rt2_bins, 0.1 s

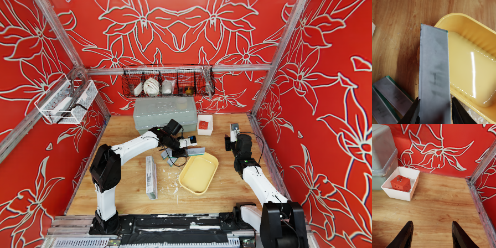R 367 -307 196, 94 -4 -35, 1 -99 13, 49. L 316 -56 122, 6 -54 -84, -100 -8 -1, 37. Camera -134 -63 859, 67 0 -74, -3 -100 -3

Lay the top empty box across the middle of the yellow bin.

0 128 128 128 128 128 128 118 122 123 127 127 128 119 166
